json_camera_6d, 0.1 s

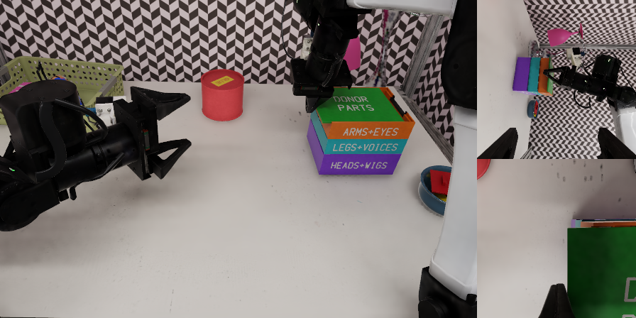R 140 -104 664, -5 57 82, 100 0 6, 0. L -86 -55 515, 74 -36 57, 8 -79 -61, 74. Camera 480, 3 -76 -65
{"right": {"position": [0.140, -0.104, 0.664], "rotation": [-0.036, -0.821, 0.570, 0.998, -0.001, 0.060], "gripper": 0.000}, "left": {"position": [-0.086, -0.055, 0.515], "rotation": [-0.673, -0.494, 0.551, 0.085, -0.791, -0.606], "gripper": 0.074}}

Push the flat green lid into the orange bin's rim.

{"right": {"position": [0.156, -0.107, 0.661], "rotation": [-0.043, -0.822, 0.568, 0.998, -0.008, 0.063], "gripper": 0.000}, "left": {"position": [-0.086, -0.055, 0.515], "rotation": [-0.673, -0.494, 0.551, 0.084, -0.791, -0.606], "gripper": 0.075}}
